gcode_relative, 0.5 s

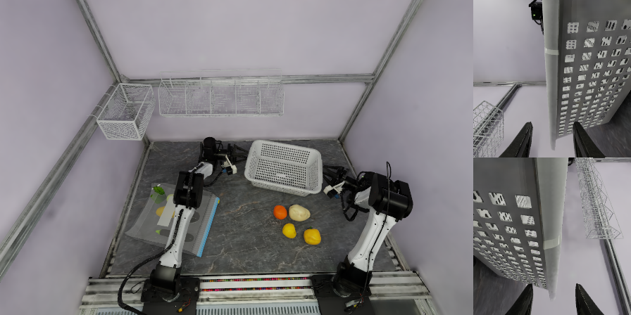R 448 -350 106, 62 79 0, 1 -1 100, 45. L 552 16 106, -7 -100 1, 2 -1 -100, 43. Camera -116 78 886, 64 -2 -77, -2 -100 0

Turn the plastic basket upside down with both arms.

T1 G91 G1 X2.9 Y10.1 Z0.4 A0.1 B0.0 C4.6 S36.7
T2 G91 G1 X-2.9 Y-10.2 Z0.0 A0.0 B0.1 C-2.4 S35.6
